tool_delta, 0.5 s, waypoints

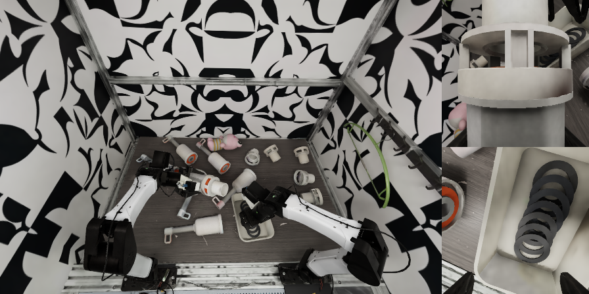R 158 792 281, -17 98 8, 89 12 43, 79. L -66 697 398, 88 45 15, -17 60 -78, 71. Camera 900, 3 76 65, 100 -4 0

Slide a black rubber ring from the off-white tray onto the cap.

R473515531488485511501 L498499500500499500486
